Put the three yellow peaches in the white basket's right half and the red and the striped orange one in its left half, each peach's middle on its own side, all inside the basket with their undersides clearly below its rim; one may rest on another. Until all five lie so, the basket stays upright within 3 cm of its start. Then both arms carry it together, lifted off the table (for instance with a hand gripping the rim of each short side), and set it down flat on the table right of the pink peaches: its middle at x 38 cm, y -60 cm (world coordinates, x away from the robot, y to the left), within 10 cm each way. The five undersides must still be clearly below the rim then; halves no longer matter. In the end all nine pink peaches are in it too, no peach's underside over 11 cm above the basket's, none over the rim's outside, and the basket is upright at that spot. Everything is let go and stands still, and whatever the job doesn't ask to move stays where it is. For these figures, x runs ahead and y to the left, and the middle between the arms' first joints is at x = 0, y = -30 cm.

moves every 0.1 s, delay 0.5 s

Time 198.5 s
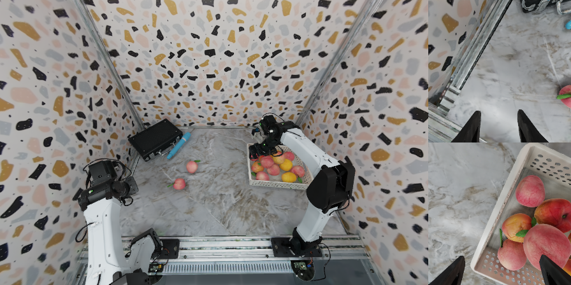C551 R557659361484598515592509537085 L412658316478588543588499548040

R455496506514504504500
R455499506513504503500
R455502506512504503500
R454505506512503503500
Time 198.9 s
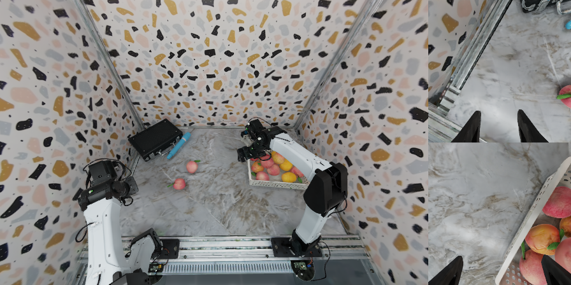C551 R542661359482596521592508539089 L412658316478588543588499548040

R453505507512503503500
R451502508512504504500
R450499509513504504500
R449496510514504505500
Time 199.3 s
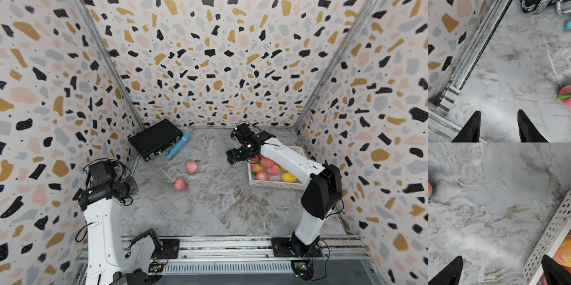C551 R530660358480594528591507541089 L412658316478588543588499548040

R449494510514504506500
R449494509513504506500
R449494509513504506500
R449494508512504505500
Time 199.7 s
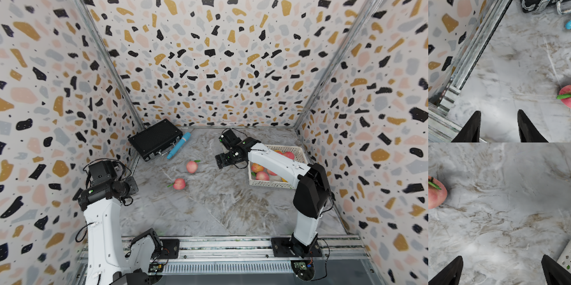C551 R515665355479592533590505543089 L412658316478588543588499548040

R450495507512503505500
R464493507510504505500
R469494506508504504500
R472493507508505504500
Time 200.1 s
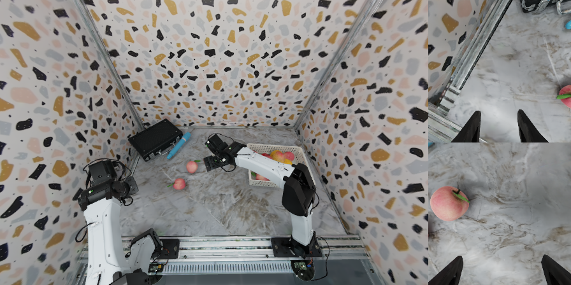C551 R501667354477589539590504544089 L412658316478588543588499548040

R470493508508504504500
R475496502506503502500
R480499501505503501500
R484499503505504501500
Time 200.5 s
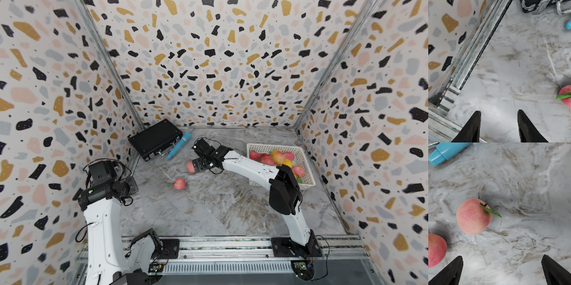C551 R488669353475587543589503546089 L412658316478588543588499548040

R486499503505504502500
R486499503504504502500
R486498503504503502500
R485498503505503502500
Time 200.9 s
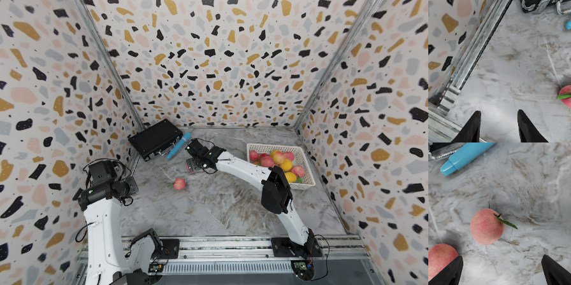C551 R480669354473585546589504545089 L412658316478588543588499548040

R485498502505503502500
R488498501505503502500
R490497501505503502500
R493495502504503502500
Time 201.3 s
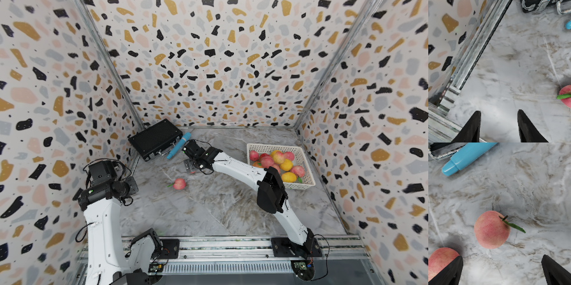C551 R477670355474585546589503545089 L412658316478588543588499548040

R493495503504503502500
R493495503504503502500
R493495503505503502500
R493496502505503502500
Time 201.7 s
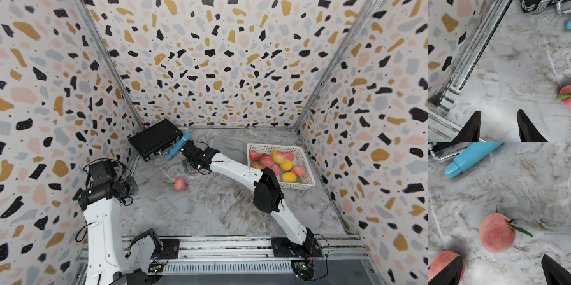C551 R475671354474585546589503545089 L412658316478588543588499548040

R493496503505503502500
R493496503504503502500
R493496502504503502500
R493496502504502502500
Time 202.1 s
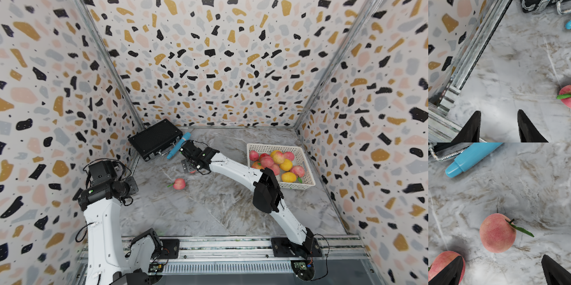C551 R475671354474585546589503545089 L412658316478588543588499548040

R493496502505502502500
R493496502505502502500
R493496502505502502500
R493496502505502502500
R493496502505502502500
R494496502504502502500
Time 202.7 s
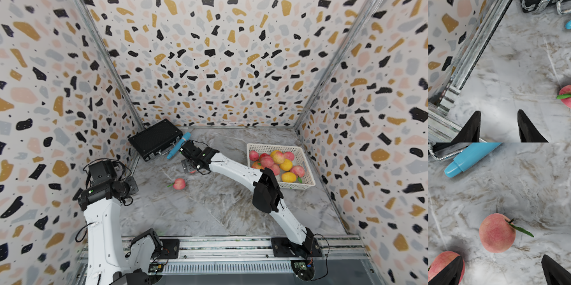C551 R475671355474585546590503544089 L412658316478588543588499548040

R496498502503502502500
R499499502
R500500502
hold
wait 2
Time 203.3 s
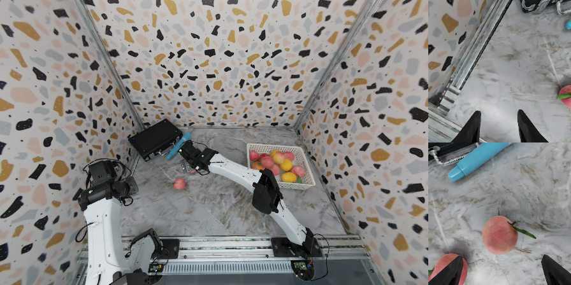C551 R474670354474583549590503544089 L412658316478588543588499548040

R499507503
R498516504
R496528506
R494537508
R493542511
R494543512
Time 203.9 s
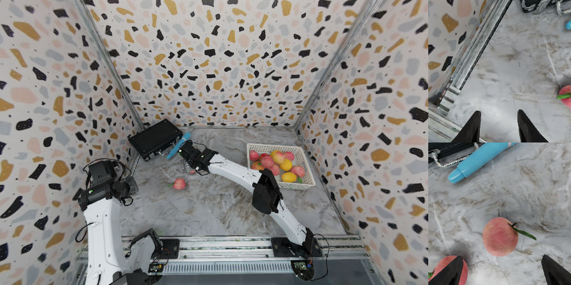C551 R473670355474582550590503543089 L412658316478588543588499548040

R494535512
R494528511
R495519510
R497513509
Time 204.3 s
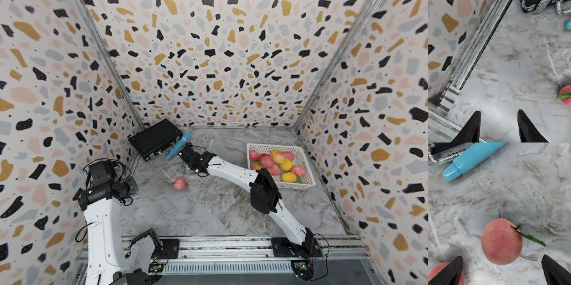C551 R472678356474582550590503543089 L412658316478588543588499548040

R499507507500500501460
R500504507500500501460
R501502506500500501475
R501502506500500501483
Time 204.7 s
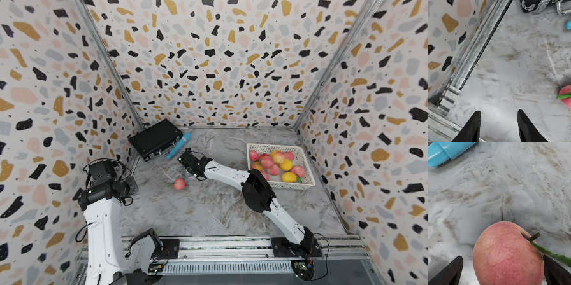C551 R470689357474583550590502543089 L412658316478588543588499548040

R502502506500500500483
R502503505499500500483
R506486500
R510469496
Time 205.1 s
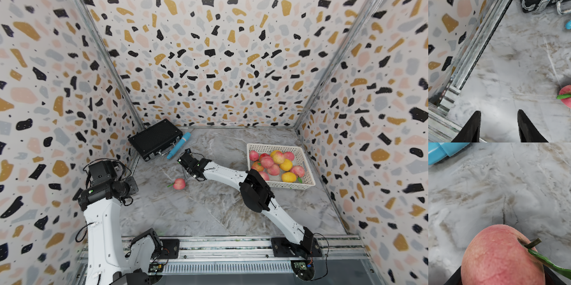C551 R469692357474582550590503543063 L412658316478588543588499548040

R519455493
R527441490
R533436492
R536439496502500504490
R541452499501501503490
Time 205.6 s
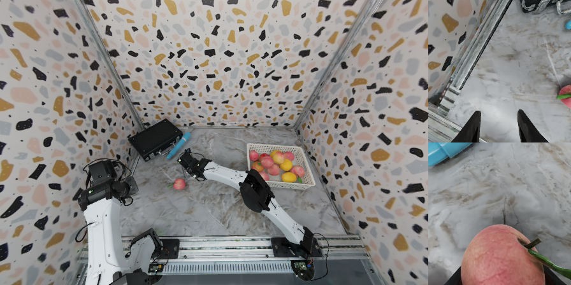C551 R469691357474582550590503543063 L412658316478588543588499548040

R542462499
R541467500
R540467499501499504490
R539466499501498505490
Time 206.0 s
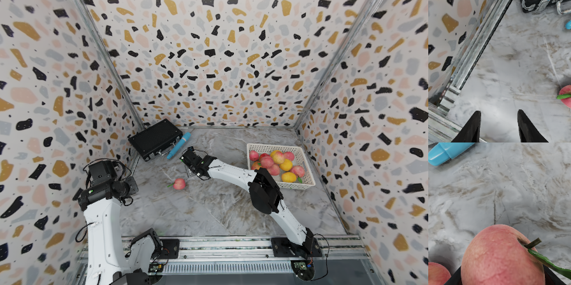C551 R476680354475583549590502543063 L412658316478588543588499548040

R539466500502498506490
R539467501502498506490
R539471500502498505490
R539473500502498505490
